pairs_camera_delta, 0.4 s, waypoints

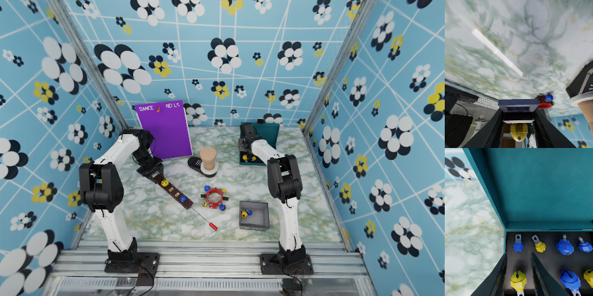R 134 -15 1050, 3 0 100, 100 4 -3, 37. L -296 142 868, 28 77 58, 62 -60 50, 40. Camera 880, 0 -63 -78

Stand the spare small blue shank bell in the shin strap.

R: position x=-1 y=+22 z=+44 rotation rx=-0.2 ry=+0.3 rz=+0.5 grip=+1 | L: position x=+0 y=+0 z=+0 rotation rx=+0.1 ry=+0.0 rz=+0.0 grip=-40
